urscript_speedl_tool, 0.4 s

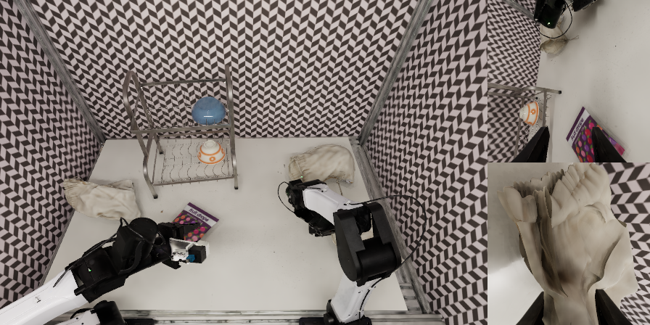R 296 811 381, 71 71 -2, 70 -70 -14, 47. L -129 673 305, 65 50 57, 7 71 -70, 40. Camera 889, 0 78 63, 100 1 0

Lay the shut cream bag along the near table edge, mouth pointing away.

speedl(in_tool([0.000, 0.000, 0.000, -0.01, -0.01, 0.00]), a=5) # right
rq_move(157) # right
speedl(in_tool([0.000, 0.000, 0.000, 0.00, 0.00, 0.00]), a=5) # left
rq_move(148) # left
